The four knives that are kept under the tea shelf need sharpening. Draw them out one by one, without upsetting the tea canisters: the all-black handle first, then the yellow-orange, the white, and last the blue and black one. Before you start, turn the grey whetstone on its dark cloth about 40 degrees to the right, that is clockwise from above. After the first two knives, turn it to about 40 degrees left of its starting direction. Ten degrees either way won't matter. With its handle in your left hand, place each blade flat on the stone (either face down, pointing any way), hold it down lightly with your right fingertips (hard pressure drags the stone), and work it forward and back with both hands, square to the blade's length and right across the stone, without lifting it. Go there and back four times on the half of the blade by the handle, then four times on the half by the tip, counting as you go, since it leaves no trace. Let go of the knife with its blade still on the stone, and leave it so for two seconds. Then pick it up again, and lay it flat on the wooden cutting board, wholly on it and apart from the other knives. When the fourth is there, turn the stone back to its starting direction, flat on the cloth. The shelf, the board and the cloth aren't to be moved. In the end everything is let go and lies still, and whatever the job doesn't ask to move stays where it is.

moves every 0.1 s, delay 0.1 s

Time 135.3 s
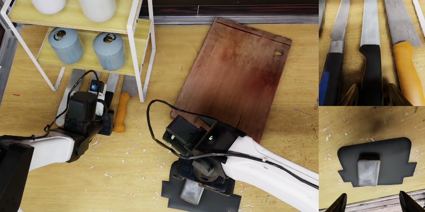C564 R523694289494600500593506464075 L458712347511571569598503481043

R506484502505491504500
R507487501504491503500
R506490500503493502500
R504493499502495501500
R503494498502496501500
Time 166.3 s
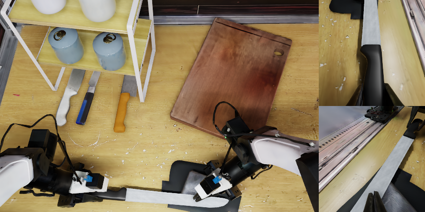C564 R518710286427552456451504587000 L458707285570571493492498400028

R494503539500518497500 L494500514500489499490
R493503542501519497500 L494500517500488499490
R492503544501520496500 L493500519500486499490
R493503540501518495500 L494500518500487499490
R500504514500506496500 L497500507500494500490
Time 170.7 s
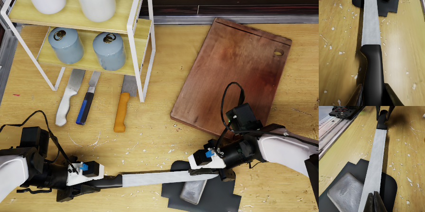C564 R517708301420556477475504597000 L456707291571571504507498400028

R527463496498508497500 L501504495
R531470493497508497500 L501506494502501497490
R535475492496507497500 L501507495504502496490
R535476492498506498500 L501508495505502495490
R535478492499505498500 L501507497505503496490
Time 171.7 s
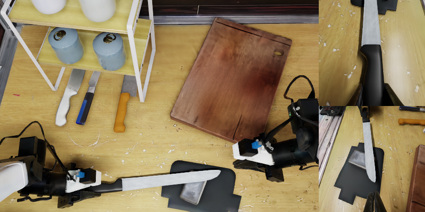C564 R545693301425566495500507600000 L456711288575566507509500400028

R508486496502499502500 L502501498502502499490
R507487496502499503500 L501500498502502499490
R505487497502499503500
R505487498502499503500 L501500498
R504487498503499503500 L501500498
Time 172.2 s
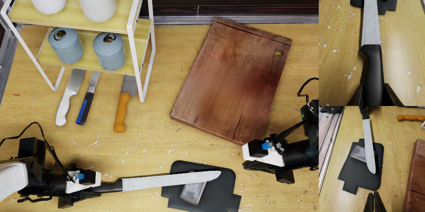C564 R550692300426567496502508600000 L456711288576565507507503400028

R505487499503500503500
R501488498503499503500
R498489498502499503500
R496489499502498504500
R496489500502498504500
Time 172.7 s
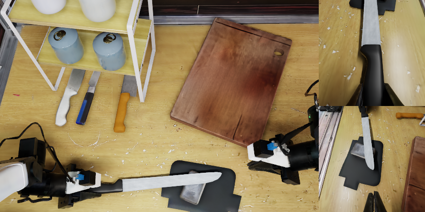C564 R552691300427568498504507600000 L456711288576564507507503400028

R496489500503498504500
R496489500502498504500
R496491499502499504500
R496492499501500504500
R496494499501500503500
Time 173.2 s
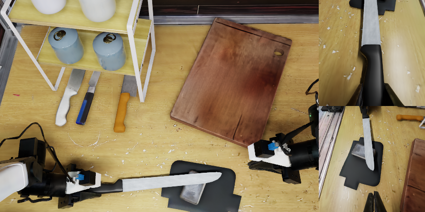C564 R552690300426567498502506600000 L456711288576564507507503400028

R497496500
R498498500
hold
hold
hold
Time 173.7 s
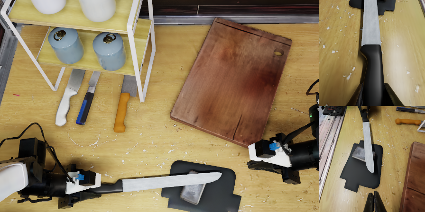C564 R551689300425566498502505600000 L456711288576564507507503400028

hold
L500500500500500500527
L500500500500500500527
L500500500500500501523
L498503500
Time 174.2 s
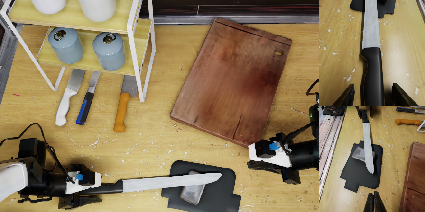C564 R551688300425566498502505600000 L457711288578563507507502400054

L497503500500501503500
L497503500
L497503500
L498503500
L498503501
L498503501
L498503501
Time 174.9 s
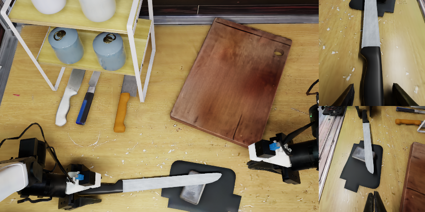C564 R551688300425566498502505600000 L456711288577564507507502400054

L499502501
L500501502
L500501502
L500501502
L500500502
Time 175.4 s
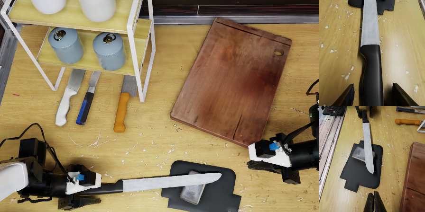C564 R551688300425566498502505600000 L456712288576565506507502400054

hold
hold
hold
hold
hold
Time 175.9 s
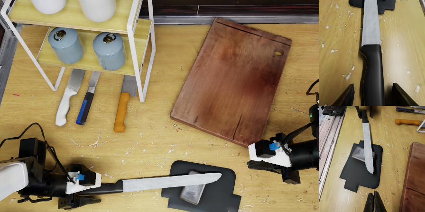C564 R551688300425566498502505600000 L456712288576565507507502400054

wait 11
R508501499499503499500 L500500500500500500460
R515501498499507498500 L500500500500500500460
R527501495498512496500 L500500500500500500466
R533503490496514494500 L500500500500500500473
R539505485493516494500 L500500500500500500473
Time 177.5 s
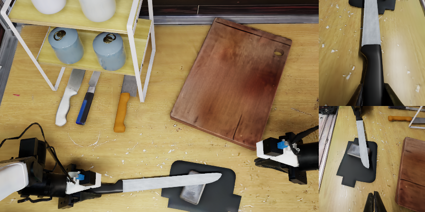C564 R559687301427568509515503599000 L456712288576565507507502400028

R540506483493516493500 L500500500500500500473
R526506484493510495500
R525505483493509495500 L501490501
R529505483493511495500 L502480501500499500490
R536505483493515495500 L508467504500497500490
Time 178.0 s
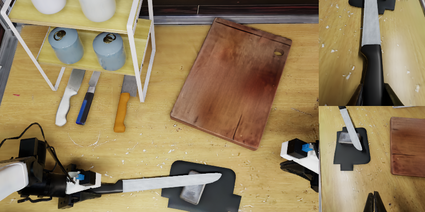C564 R574688298436574522537505593000 L456711288575565507506503400028

R534504484494514494500 L514457506500496499490
R522504486495509496500 L514463504497495498490
R516503488495508496500 L520468506495491497490
R513502490495508496500 L526471508493489497490
R513502491495509497500 L531469513495487497490
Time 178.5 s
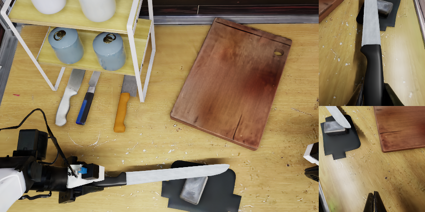C564 R586688295446579530554505584000 L462698289575566509508504400028

R509502492495509498500 L534473523498484497490
R504503494495509498500 L536478531500481497490
R500503495495508498500 L539482535502479497490
R499504496496506499500 L540483539503478497490
R499505496496504501500 L541484542505477497490
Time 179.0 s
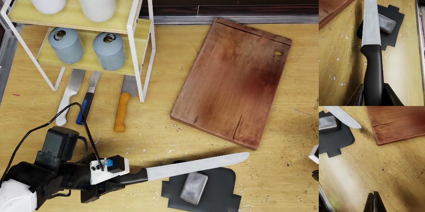C564 R589688293454582534563503577000 L477695291571569513519498402028

R498505497496502502500 L542485545506477497490
R498505497497501501500 L544481548508477496490
R498505497497500501500 L547475551510477495490
R499504498 L549471551511477494490
R499503499 L550471550511477493490
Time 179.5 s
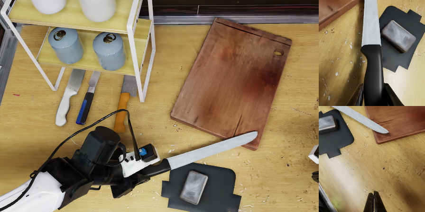C564 R589688292454582533565506576000 L490698296562575521535497406028

L550471548511477493490
L549472546510478493490
L550472545510478493490
L550472544510478492490
L550473542509479492490
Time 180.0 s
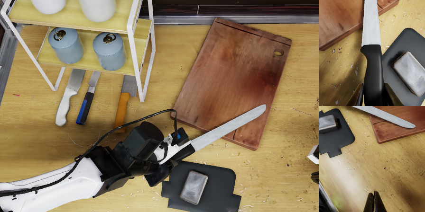C564 R589689292453582532564507576000 L507698305553578533552501414028

L549474541509479492490
L549474540508479493490
L546476537507479494490
L545478535506479495490
L543481533506479495490
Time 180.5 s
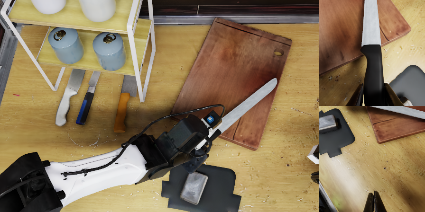C564 R589689292453582532564507576000 L529696315545577545567503426028

L542482532506479495490
L541483532506479495490
L541483532506479495490
L541483531507479495490
L536486529507480496490
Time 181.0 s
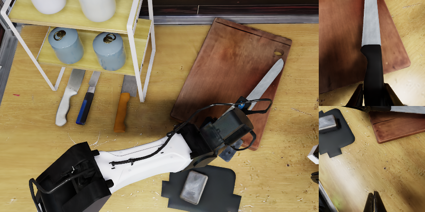C564 R589689292453582532564507576000 L547696323536577552579504439028

L530489525507482496490
L522491522506484497490
L517491520506486497490
L512488517507488497490
L510488515507489496490
